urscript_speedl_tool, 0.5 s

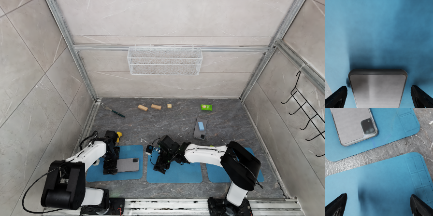R -14 850 346, -51 85 13, 28 2 96, 92. L -255 868 332, 1 100 0, -7 0 100, 92. Camera 891, 1 75 66, 100 -1 0

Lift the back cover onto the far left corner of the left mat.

speedl(in_tool([0.070, -0.021, 0.058, 0.18, 0.13, -0.21]), a=5) # right
rq_move(1) # right
speedl(in_tool([0.000, 0.000, 0.000, 0.00, 0.00, 0.00]), a=5) # left
rq_move(0) # left
